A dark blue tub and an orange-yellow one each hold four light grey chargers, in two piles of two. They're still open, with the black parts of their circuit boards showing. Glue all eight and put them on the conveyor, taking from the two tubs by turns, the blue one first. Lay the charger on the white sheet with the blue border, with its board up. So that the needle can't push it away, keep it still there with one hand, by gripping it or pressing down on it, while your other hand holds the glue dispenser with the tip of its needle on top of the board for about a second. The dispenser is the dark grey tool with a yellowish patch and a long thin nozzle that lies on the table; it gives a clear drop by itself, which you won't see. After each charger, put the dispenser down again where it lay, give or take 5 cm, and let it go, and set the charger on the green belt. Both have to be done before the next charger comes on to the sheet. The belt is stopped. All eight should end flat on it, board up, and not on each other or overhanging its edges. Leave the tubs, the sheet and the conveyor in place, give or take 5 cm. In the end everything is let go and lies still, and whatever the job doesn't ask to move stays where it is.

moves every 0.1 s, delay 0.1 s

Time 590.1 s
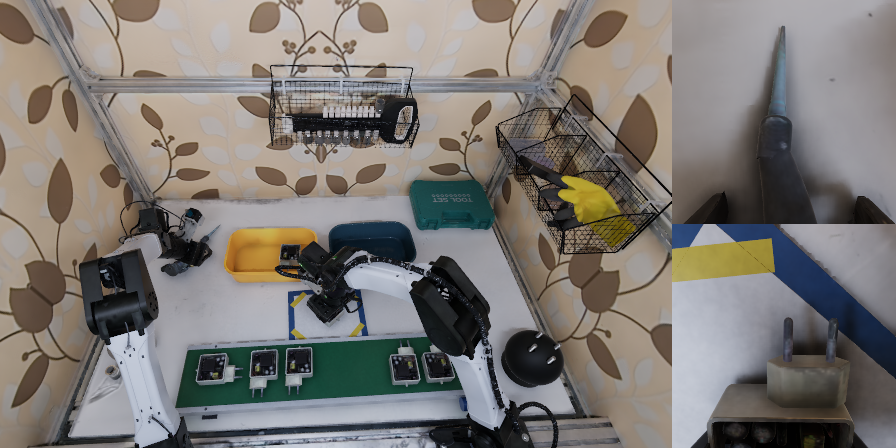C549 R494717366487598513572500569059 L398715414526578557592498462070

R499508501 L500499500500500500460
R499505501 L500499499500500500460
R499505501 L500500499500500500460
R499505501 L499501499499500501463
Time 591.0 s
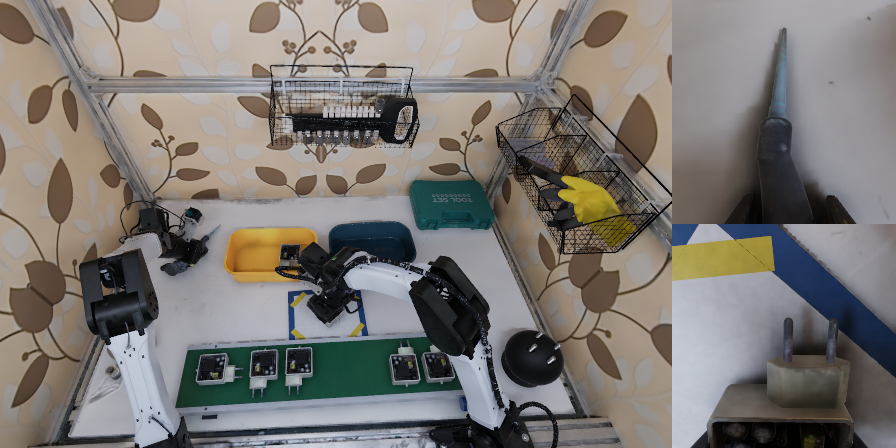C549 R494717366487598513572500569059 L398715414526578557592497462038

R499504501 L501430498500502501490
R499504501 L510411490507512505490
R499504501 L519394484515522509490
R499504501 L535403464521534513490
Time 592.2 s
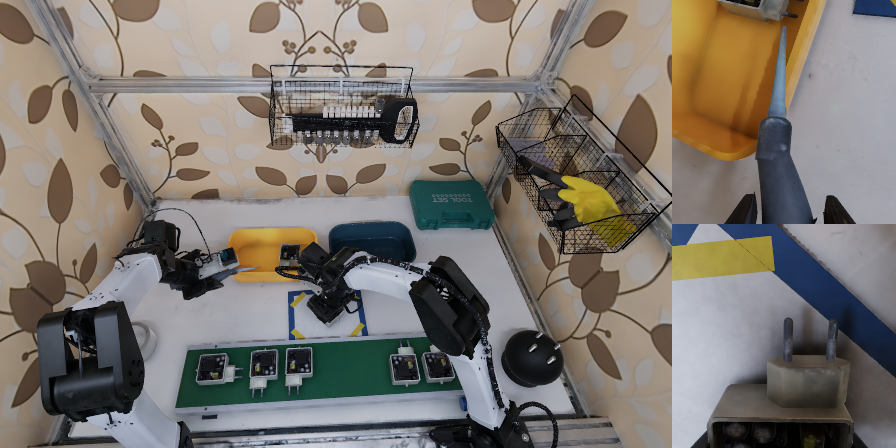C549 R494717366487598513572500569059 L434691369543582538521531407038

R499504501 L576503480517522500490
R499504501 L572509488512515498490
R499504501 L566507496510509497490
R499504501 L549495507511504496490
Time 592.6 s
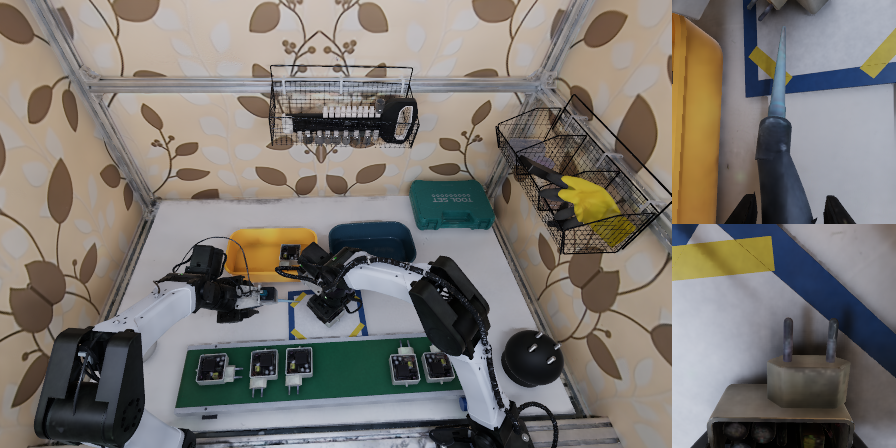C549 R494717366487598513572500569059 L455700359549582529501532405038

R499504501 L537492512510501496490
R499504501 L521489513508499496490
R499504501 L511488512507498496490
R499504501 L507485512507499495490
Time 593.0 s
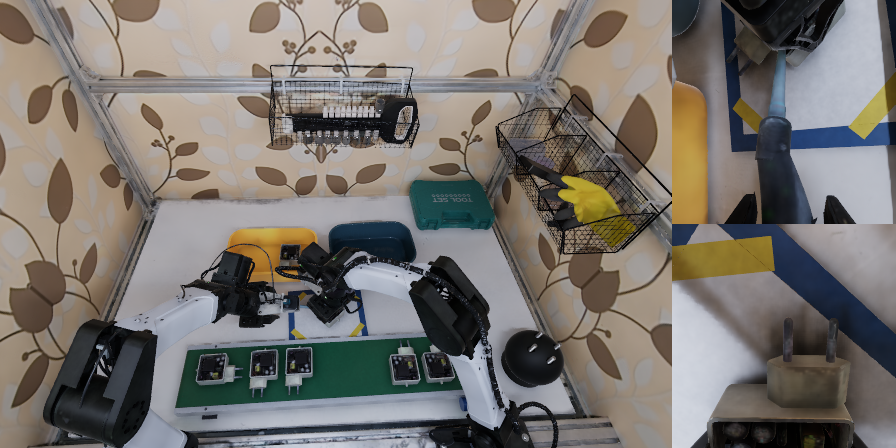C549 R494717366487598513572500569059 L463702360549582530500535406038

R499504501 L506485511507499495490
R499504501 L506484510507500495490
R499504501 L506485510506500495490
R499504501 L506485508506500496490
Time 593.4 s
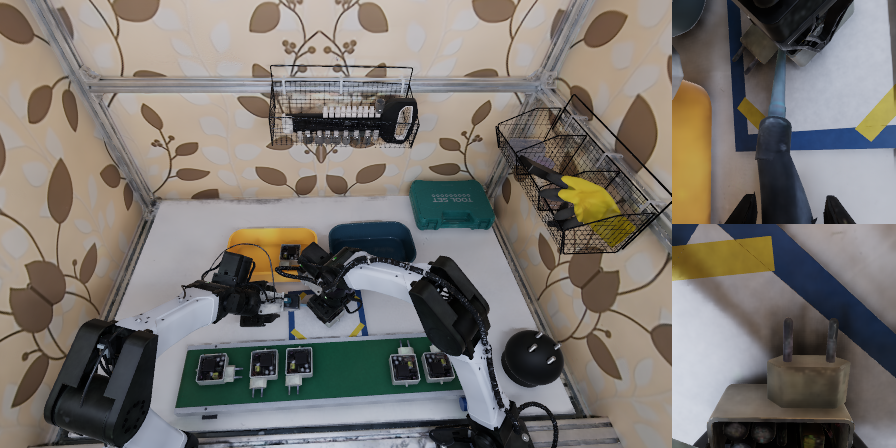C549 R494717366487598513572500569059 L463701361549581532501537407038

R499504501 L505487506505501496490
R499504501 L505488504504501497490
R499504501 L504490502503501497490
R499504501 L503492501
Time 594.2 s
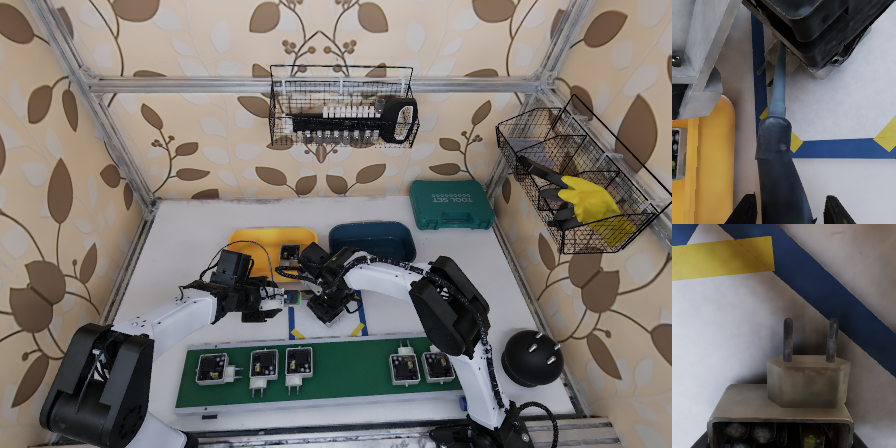C549 R494717366487598513572500569059 L464698363552578536502541409038

R499504501
R499504501 L507503497499500501490
R499504501 L515504495
R499504501 L514512494496500502490
R499504501 L506519496495499503490
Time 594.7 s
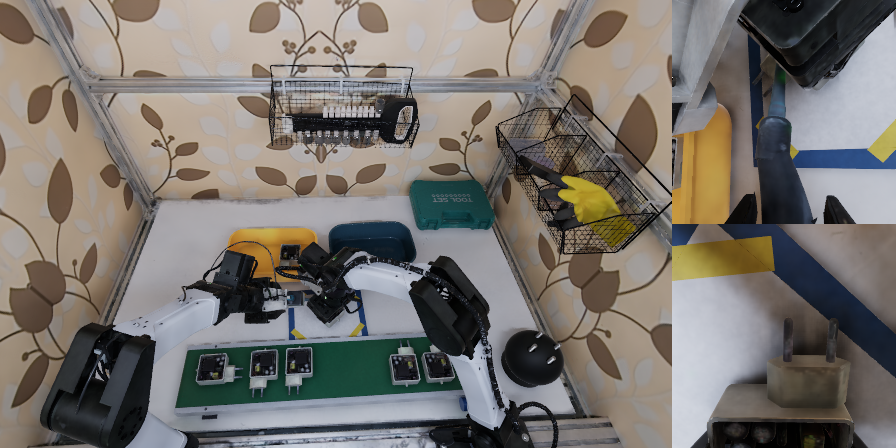C549 R494717366487598513572500569059 L469698361554577534500540408038

R499504501 L496527499493497505490
R499504501 L495534497491498506490
R499504501 L495529497492498505490
R499504501 L495520499495498505490
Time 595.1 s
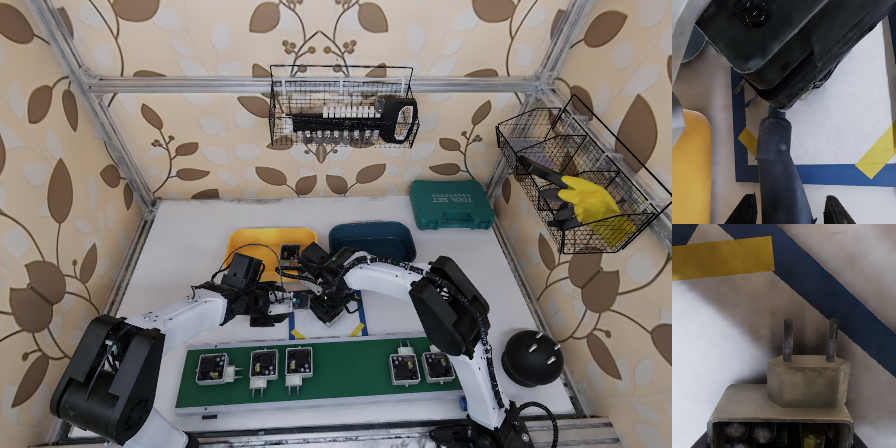C549 R494717366487598513572500569059 L469703360552580529500534406038

R499504501 L495512501498498504490
R499504501 L495510501498499504490
R499504501 L495510501498499504490
R499504501 L495510501498499504490
R499504501 L496509500498499503490
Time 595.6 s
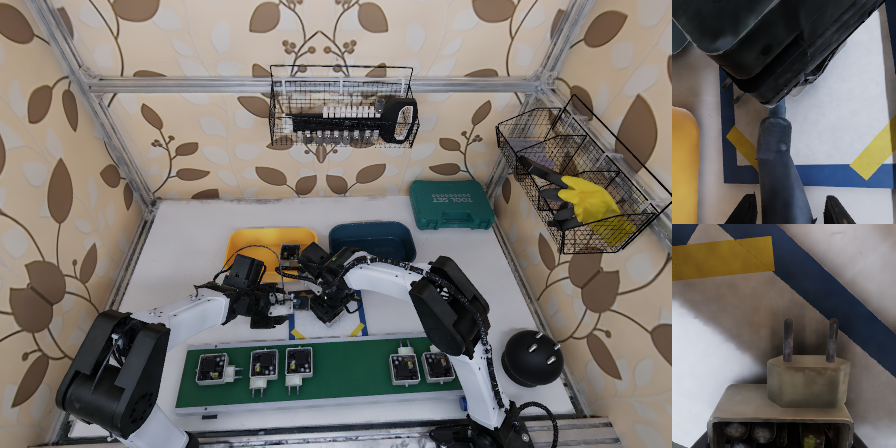C549 R494717366487598513572500569059 L469705360551581529501533406038

R499504501 L497506500
R499504501 L497506501
R499504501 L497506500
R499504501 L497505499
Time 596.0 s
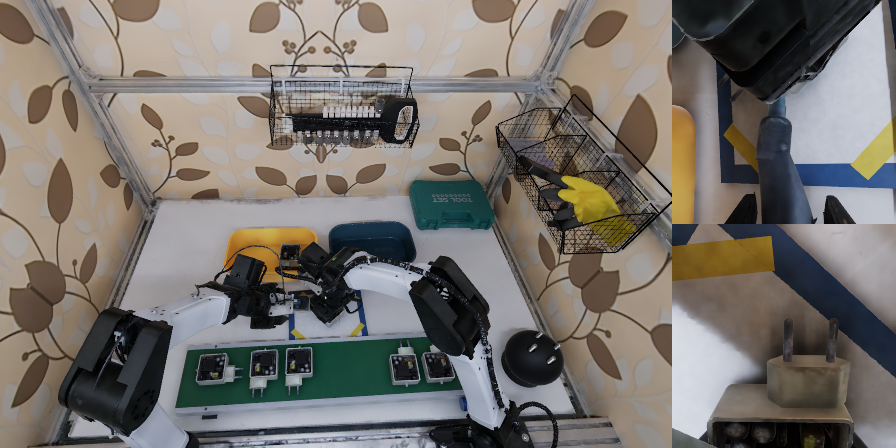C549 R494717366487598513572500569059 L469706361551581529501533405038

R499504501 L497503498
R499504501 L498503498
R499504501 L498503498
R499504501 L498502498
R499504501 L498502498
R499504501 L499502497
R499504501 L499502497
R499504501 L499502497
R499504501 L499502498
R499504501 L499502498
R499504501 L499502498
R499504501 L499502498
R499504501 L499502498
R499504501 L499502498
R499504501 L499502498
R499504501 L499502498
R499504501 L499502498
R499504501 L499501499
R499504501
R499504501
R499504501 L496492500503501500490
R499504501 L492482501506502499490
R499504501 L476471502507502498490
R499504501 L461461502508502497490
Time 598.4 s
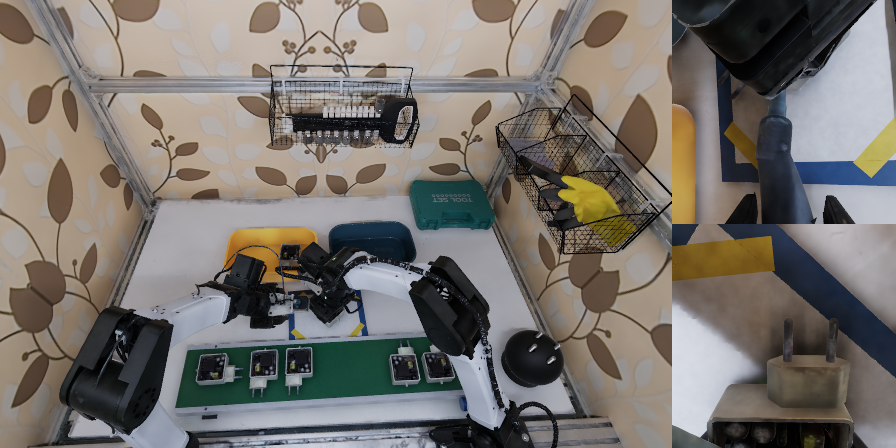C549 R494717366487598513572500569059 L466705360549582528499533406038

R499504501 L443450509507498495490
R499504501 L438441516508497493490
R499504501 L440438533506489489490
R499504501 L443438548506481487490
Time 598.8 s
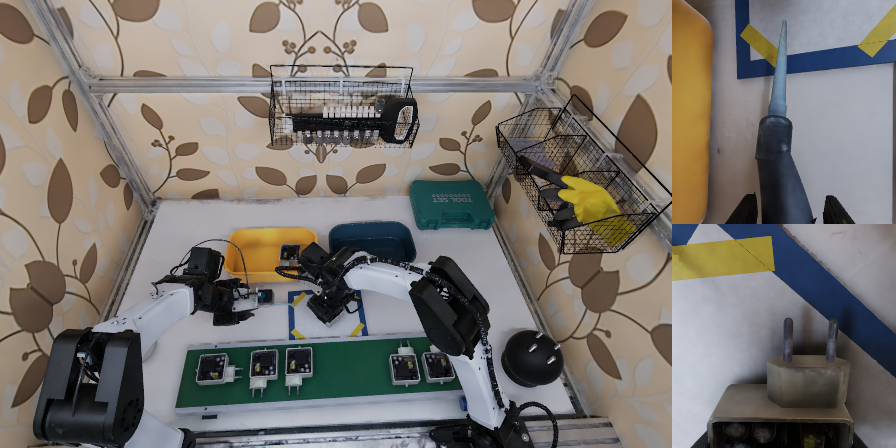C549 R494717366487598513572500569059 L440696362542584533510531406038

R499504501 L452452559502472484490
R499504501 L457470564497466481490
R499498501 L462482565493461479490
R499493501499500499490 L462484567493458478490
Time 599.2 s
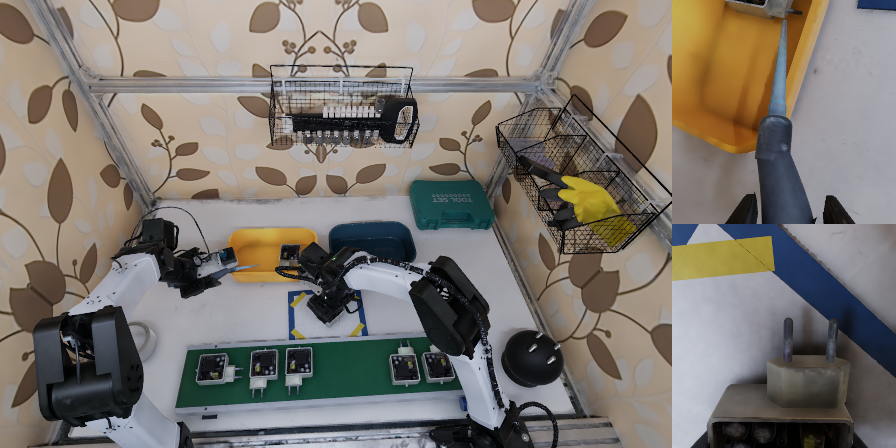C549 R494717366487598513572500569059 L419691381536584541548521415038

R498478502499501499490 L460480571495454479490
R497464502499503499490 L456477575496452481490
R498447502499506499490 L454480581501455483490
R500432500500508499490 L452483586506459485490
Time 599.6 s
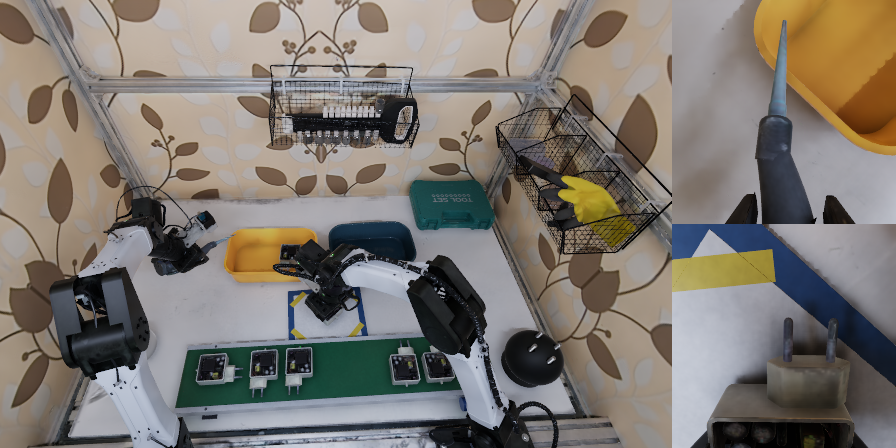C549 R491712368487598514574500568059 L404693402527584548582506443038

R507427492500514500490 L464504568507469488490
R515428482500519499490 L476522549507478491490
R526440464499523499490 L490529526505487493490
R530443453500525500490 L497527517506493494490
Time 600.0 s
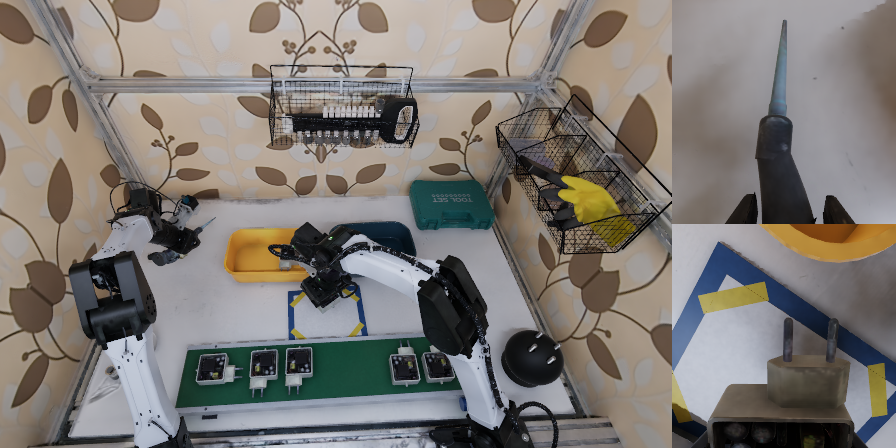C549 R493701367490598514582500557059 L397705411521584549592500461038

R534452445502526501490 L500515515508496496490
R536462443502527500490 L500505517510497497490
R538471444501528500490 L499495520512498497490
R537475447502528500490 L500496519511498497490
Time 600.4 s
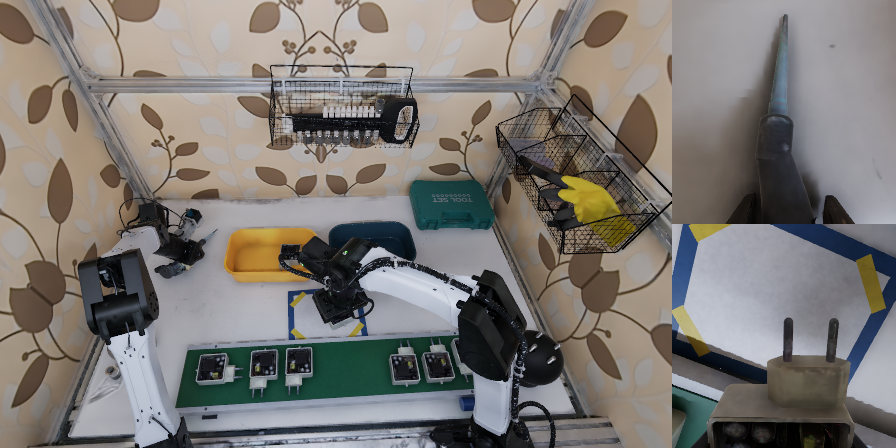C549 R503695350494599515593499538059 L397714410521585549593498463037

R534475450503529502490 L501499516509499497490
R532474453504530503490 L501500514507499496490
R527482457505525504490 L502499512506499496540
R524491461505520504490 L502499510505499496540
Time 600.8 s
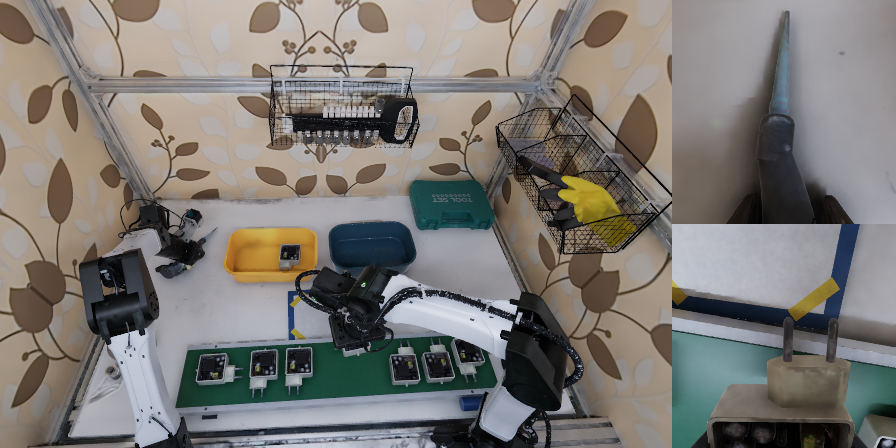C549 R511693335497598517599501516059 L396715411520584551593500463041

R522504472504514502490 L502499510505499496534
R518512483503510500490 L503499508504499496500
R514509494503507500490 L503489506503499496500
R511504498503505500490 L504478504502499495500
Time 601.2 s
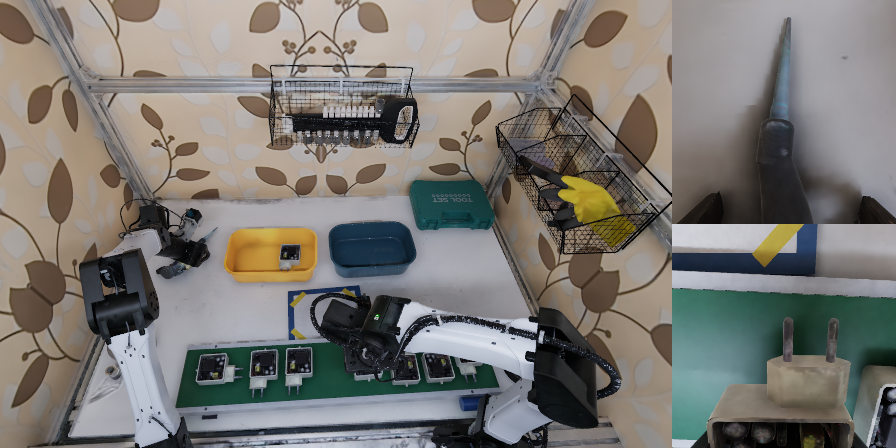C549 R518701326501599516600498506059 L396715412520583552593500464075

R506495500504503501490 L503451502502497496500
R505489500504502500490 L503424502502495497500
R505486501503502500490 L515406501503489498500
R506486500503502500490 L527394498504484500500
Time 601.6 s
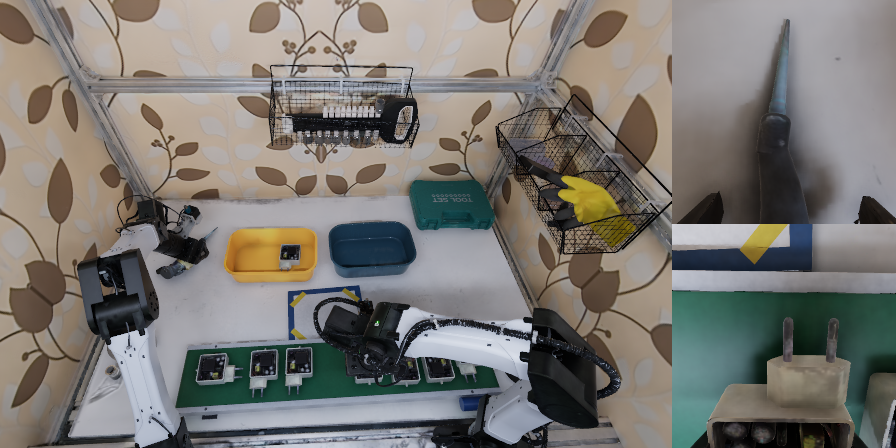C549 R518703327499598517600500504059 L396706411519585549595497468075

R507486500503501499490 L553415490503483500500
R507486500503501499490 L574443485501484499500
R507486500 L583473479498484498500
R505488500 L582491477496483498500
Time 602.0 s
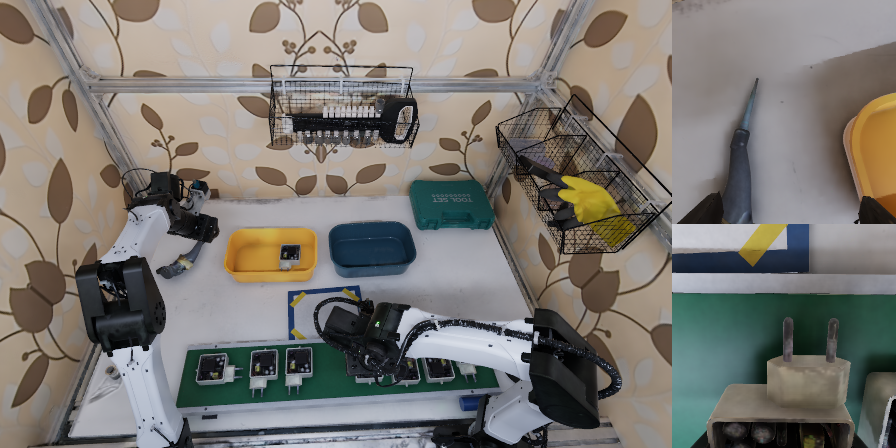C549 R519702327500598519600499504059 L418687408512586550598499478075

R502491500 L576492479497482499506
R500495500 L573486482500481500506
R499498500 L574478487503482499500
L576476490505483498500
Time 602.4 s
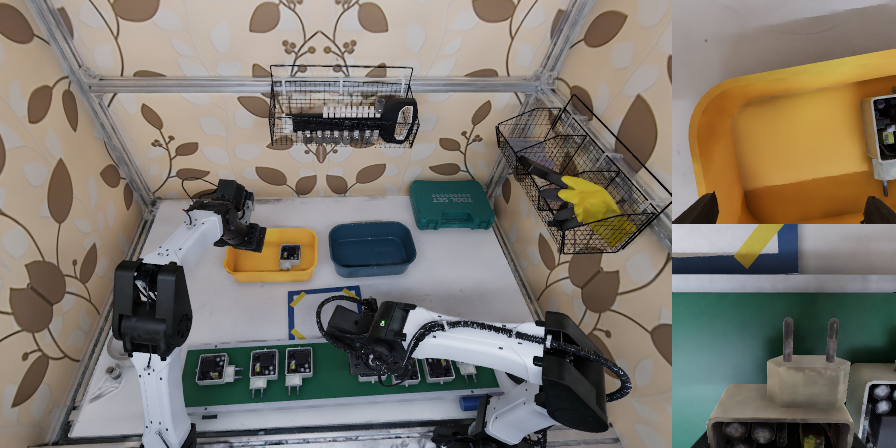C549 R520699327501598520600499503059 L446692401505590543599500487080

L564482500507487497500
L552493510507490496500
L526514511503492497500
L505526512500492499500
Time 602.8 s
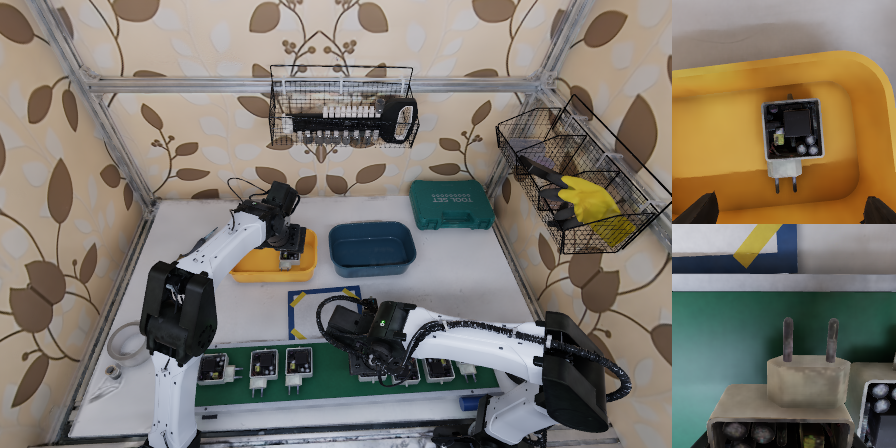C549 R520699327501598520600499503059 L467691400504589546600500492080

L498515510501494499500
L499502510503496498500
L499494509504496497500
L500492509505497497500
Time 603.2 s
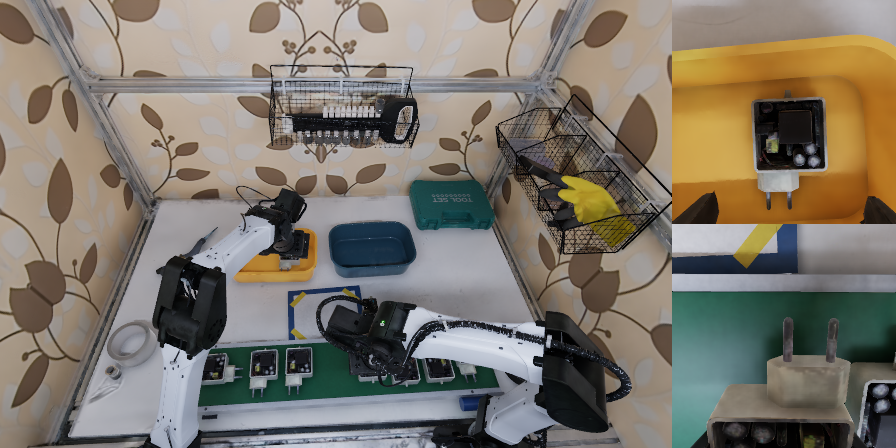C549 R520699327501598520600499503059 L466696401501590543600501494080

L500492508504497497500
L500493508504497497500
L500494506503498498500
L500494504503498498500
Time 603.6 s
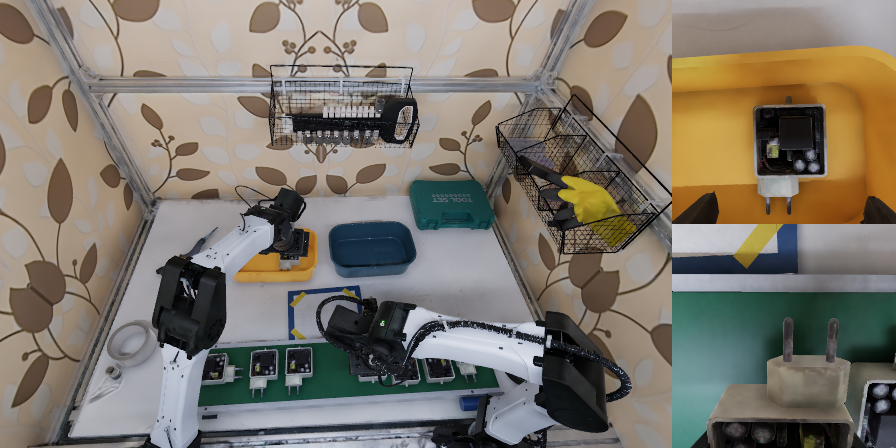C549 R520699327500598520600499503059 L466696402502589545600500496080

L500495502
L501496501
L500496499
L500496499
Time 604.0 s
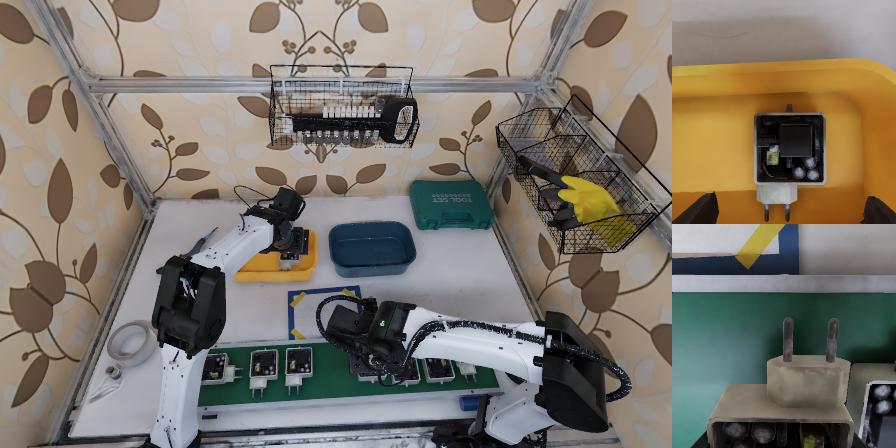C549 R519699327500598520600499503059 L466696403502589546600499498080

L500496499
L500496499
L500496499
L500496499
L500496500
L500495500
L500496500
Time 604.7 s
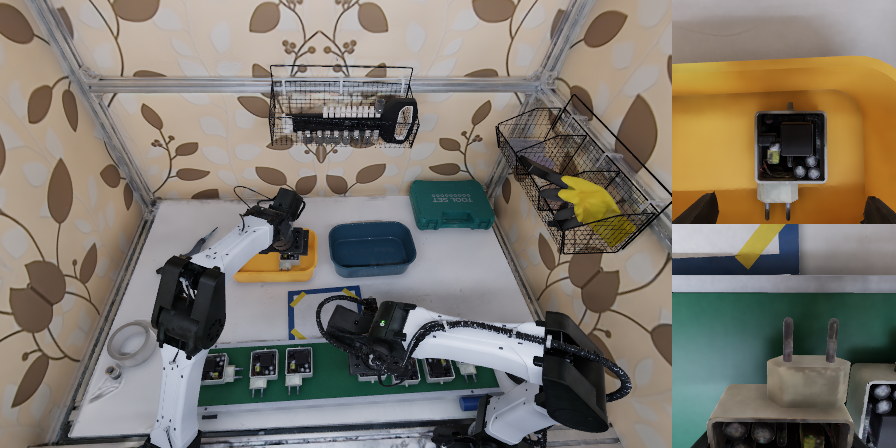C549 R519699327500598520600499503059 L466695403502588547600499498080

hold
hold
hold
hold
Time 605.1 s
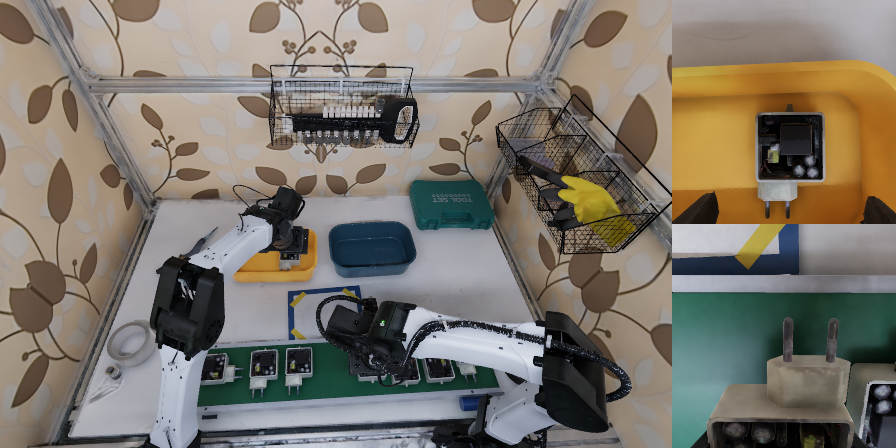C549 R519699327499598521600500503059 L466694403502588548600499498080

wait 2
R497506500500500502490 L503509507501500500500
R494512501501501503490 L505517513503500499500
R497519499 L506530517502500499505
R502525496499500500490 L505545518500500500505
R506525494498500497490 L502557515497500502500
R507523494497500496490 L499561512495500502500
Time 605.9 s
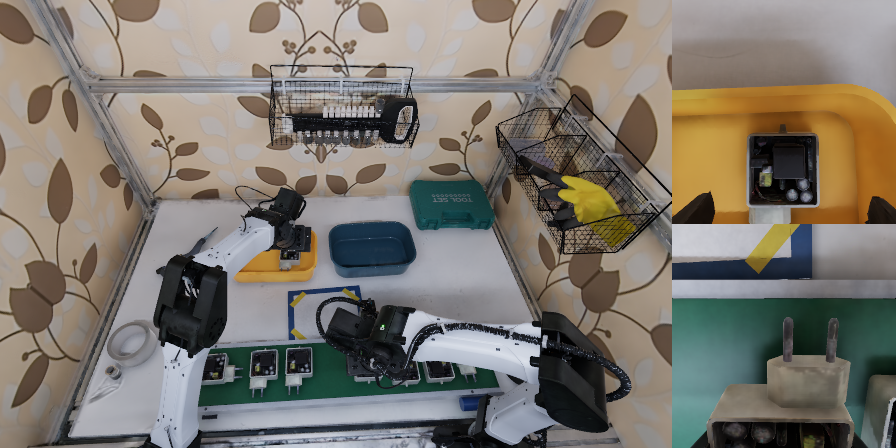C549 R518703327497598521600502503059 L468700407503586550600498498085

R505518495498500497490 L498549509496500502500
R506516495498500497490 L498537507
R506513495498500496490 L500524506
R506512496498500496490 L501519504
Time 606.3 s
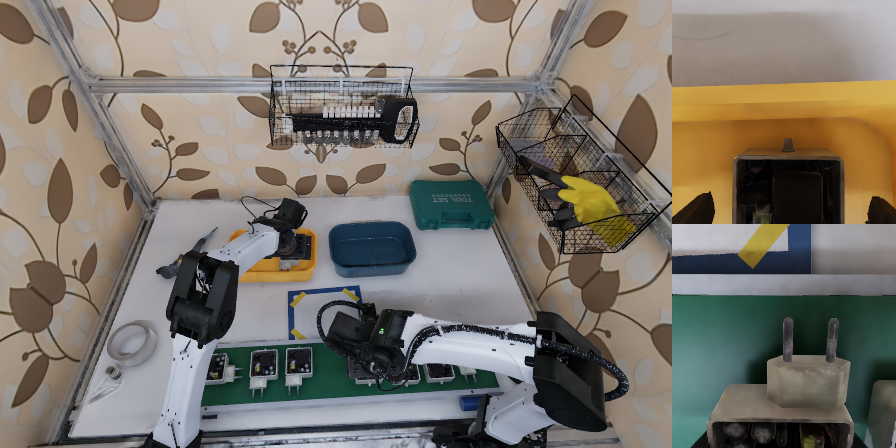C549 R518705327497598522600502504059 L467709409502587549600498499085

R506511496497501496490 L500519501
R506511496498501496490 L499520500497501501500
R506510496498501497490 L499521500497501501500
R505507497 L499519499497500501500
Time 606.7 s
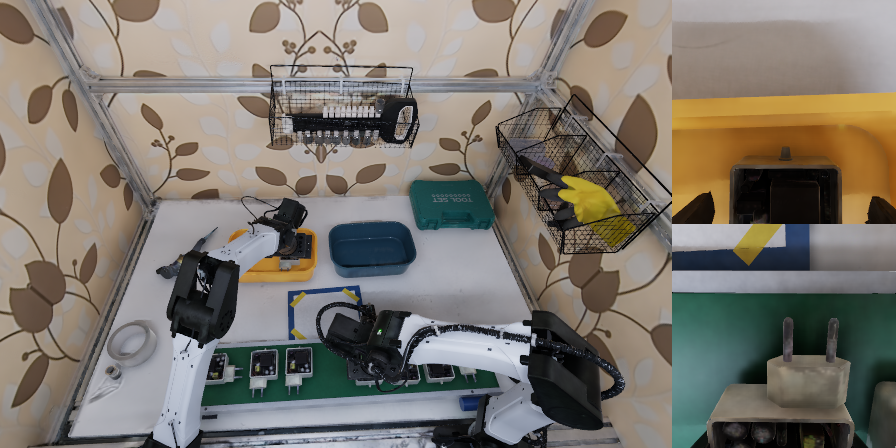C549 R519707326500598520600500503059 L467712410502588548600499498085

R503503498 L500512499
L501502500
L501497501
L501496501
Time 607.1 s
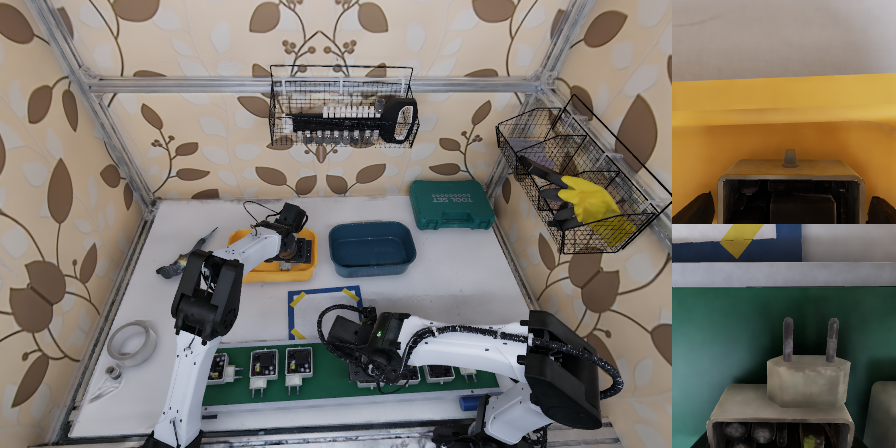C549 R520707326500598520600500503059 L467715409501589547600500498085

L501497501
L501497501
L501497501
L501497501
L501497501
L501497501
L501497501
R500501500499500499490 L501497501500501500482
R501503500 L501497501500501500482
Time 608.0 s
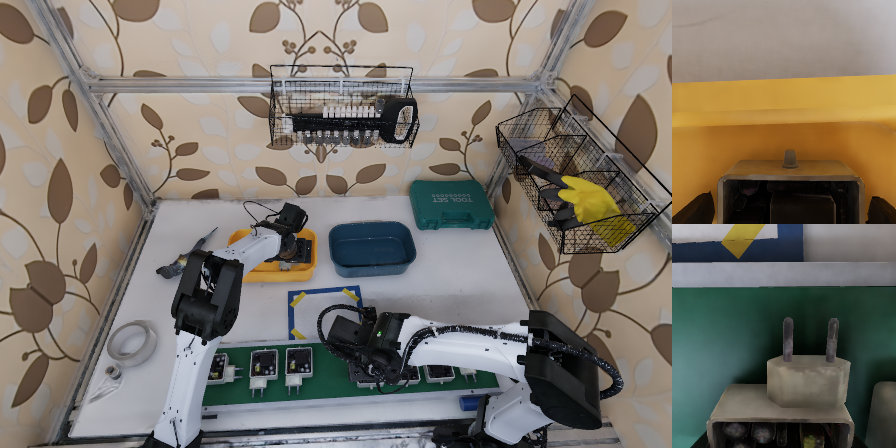C549 R520707326500598520600500503059 L467715409501588547600500498077

R500503500499500499514 L501498500500500500460
R500503500499500499515 L500500499499500500460
R500503500499500499514 L500501498499500500460
L500501498499500500460
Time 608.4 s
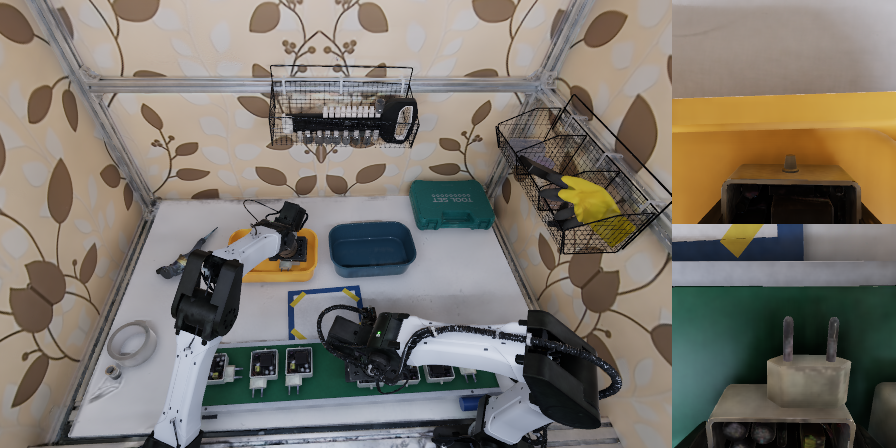C549 R520708326500598520600499503073 L467714410501588547600499498059

L500501498499500500460
L500501498
L500501498
hold
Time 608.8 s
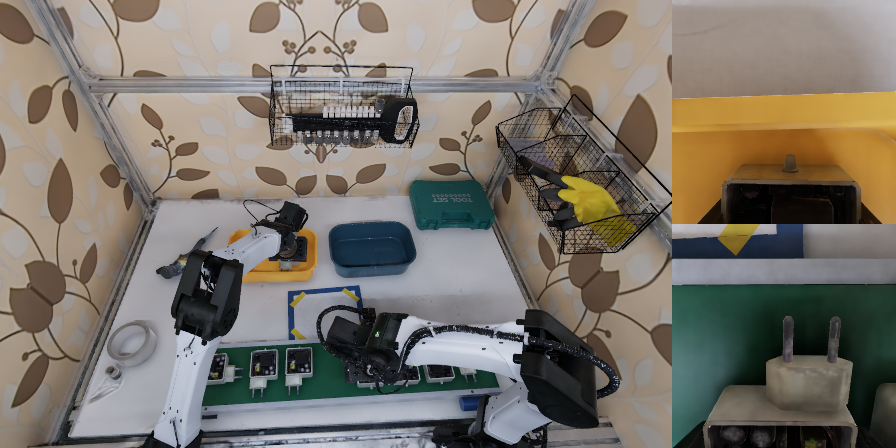C549 R520708325501598519600499503073 L467714410501588547600499498059

R500499500
R502488499500499499500 L499492497498500501490
R504477498499499498500 L498482495
R502452501500497499500 L499457497
R500432503502495501500 L500434501
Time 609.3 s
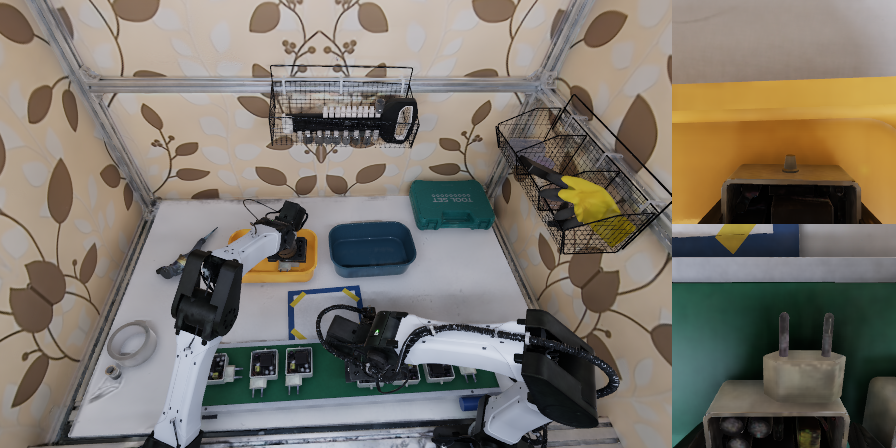C549 R519702326501598519600498504073 L466711407500591542600501498059

R512433515507481504506 L503415502505494498490
R528445524511469504506 L503408498507488498490
R555471534515462502511 L511429471505479499490
R568488541518459502508 L519451449504472500490
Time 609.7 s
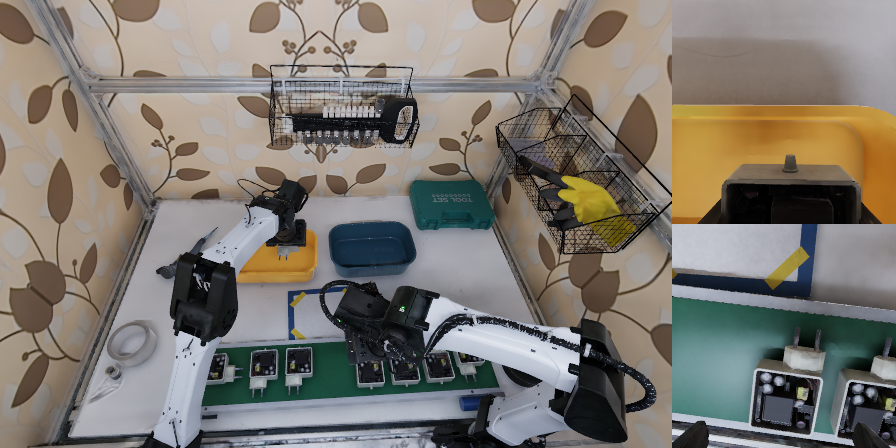C549 R523685334489596527598505521081 L467692409498589545600499507059

R570499541518462502511 L529474428501467501490
R560497543519465503507 L533487423501464502490
R538495536517471503507 L532491430505459500490
R524496527514476503500 L528491436508455498490
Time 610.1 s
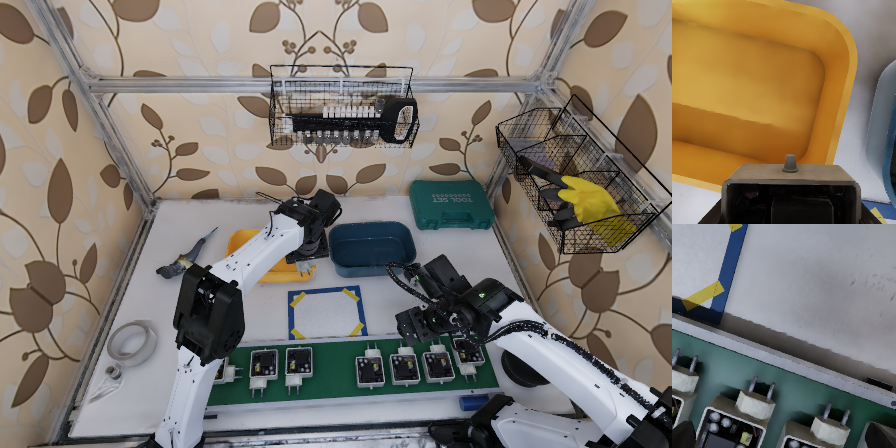C549 R549686348482592536592502540092 L484688385486591539595501532059

R505495515510481503500 L527504448510459498490
R496495508508486503500 L528519459510465497490
R493493505507490503500 L513540475507472501490
R494494503505494502500 L498560486503478506490
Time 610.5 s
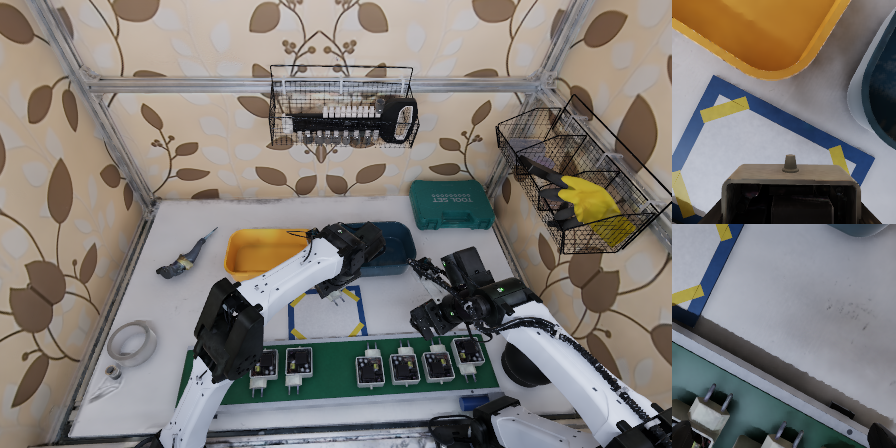C549 R550686351476590537585500553094 L499691369480590539581493558059

R495495503504496502500 L486560494501484508490
R496495503504497502500 L483547500502488508490
R497496502504498502500 L488522504504493505490
R498497501502499502500 L493505507506495503490
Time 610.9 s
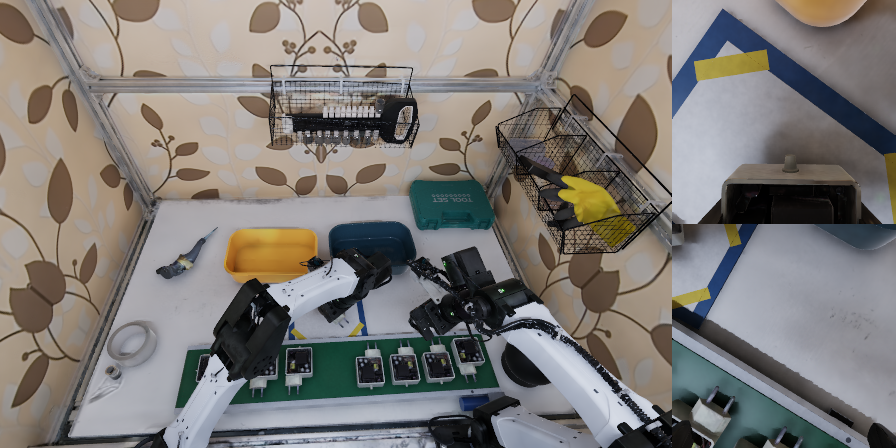C549 R549685351474588539583500556094 L497708365470590531573501568059

L492501507505497504490
L491501506504498505490
L491501505504498505490
L491501505504499505490
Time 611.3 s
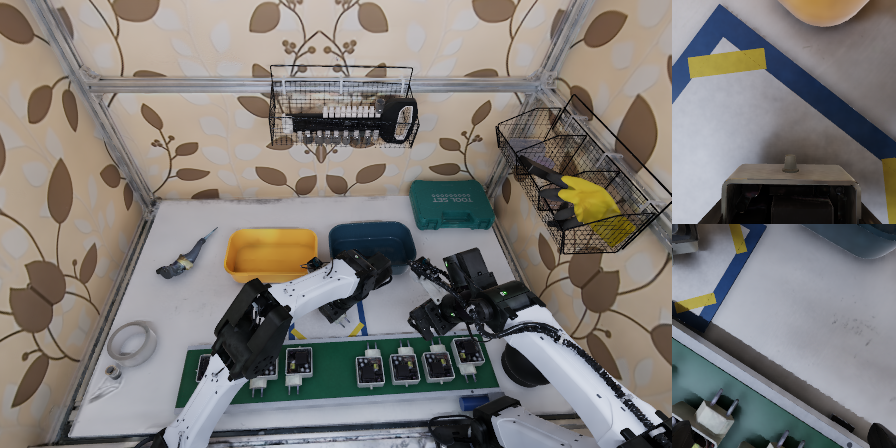C549 R549684351472587540583501556094 L497708366470590532572499569059

L492501504503499504490
L493502502501499504490
L495503500
L497503499
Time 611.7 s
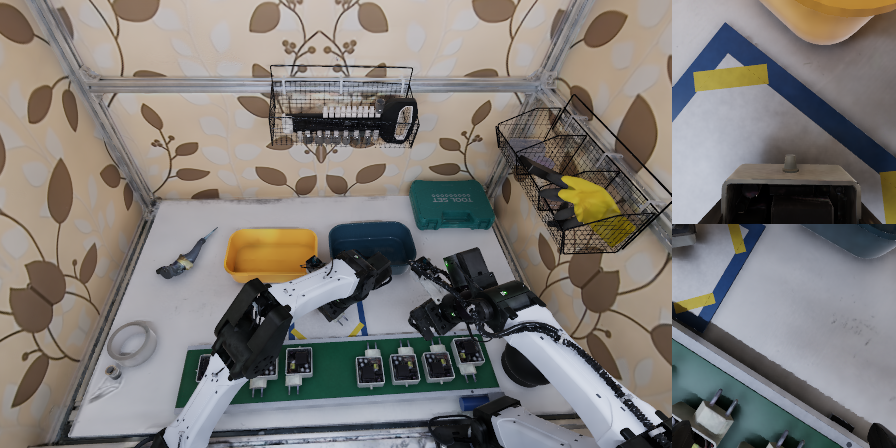C549 R549685351473588540583501556094 L495708367467588535571499570059

L498501499
L499498499
L499498499
L500498499
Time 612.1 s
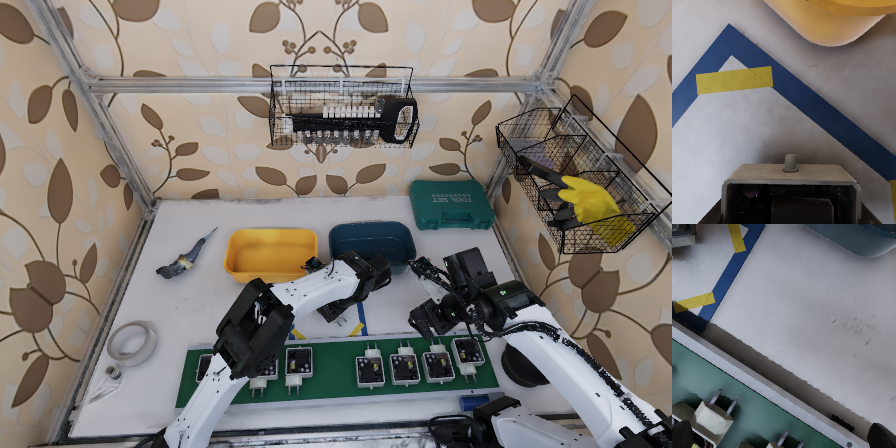C549 R549685351473588540583501556094 L494709367465588534571501570059

L501498500
L501498500
L501498500
L502498501
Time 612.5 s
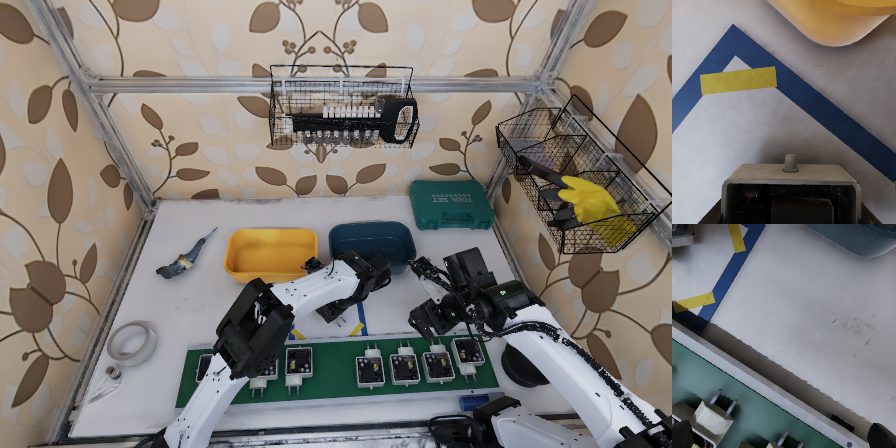C549 R549685351473588539583501556094 L494709367465588533571502570059

L502498501
L502498501
hold
hold
hold
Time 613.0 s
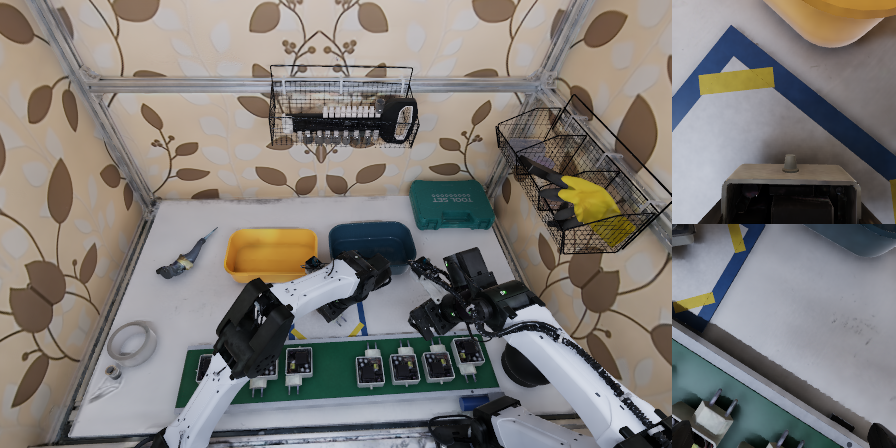C549 R549685351473588539583501556094 L494709367465588534571501570059

L499506499499500500490
L498513498498500502490
L497518497497500503490
L497522496496501504490
L497522496496501504490
L497519496497500503490
L499509498
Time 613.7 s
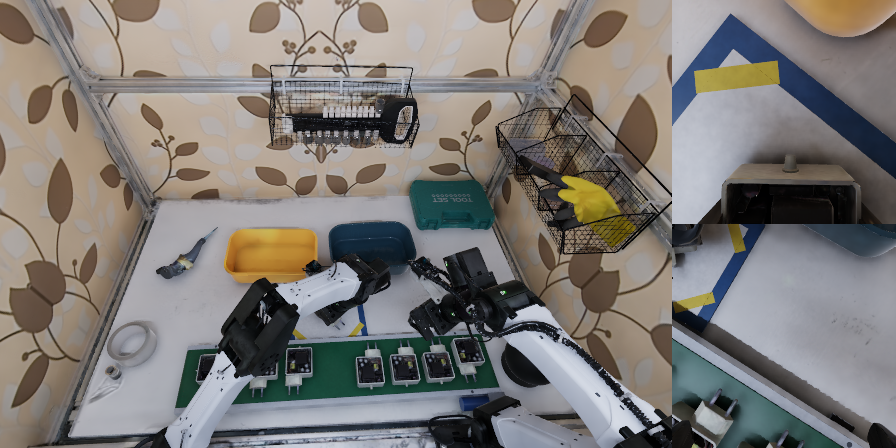C549 R549685351473588539583501556094 L494713366463587531571505570059

L500505498499500500490
L500505498499501500534
L500505498499501500534
L500505498500500500530
